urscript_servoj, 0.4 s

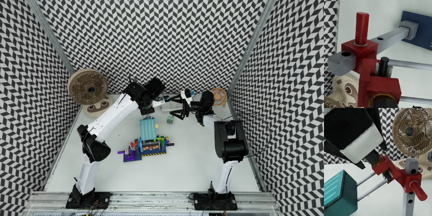R joints 4 110 66 50 -83 6, 409 -104 255, 4 100 0, 100 -4 0, 92. L joints -44 125 140 -83 -28 36, 399 34 269, 55 10 -83, -79 -24 -56, 43. Camera -114 -60 871, 64 1 -77, 1 -100 -1
servoj([0.0711, 1.9112, 1.1457, 0.8803, -1.4529, 0.1010]) # right
rq_move(2) # right
servoj([-0.7652, 2.1840, 2.4470, -1.4557, -0.4854, 0.6308]) # left
rq_move(136) # left

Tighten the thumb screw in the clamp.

rq_move(0) # right
servoj([-0.7620, 2.1751, 2.4378, -1.4399, -0.4711, -0.4544]) # left
rq_move(135) # left
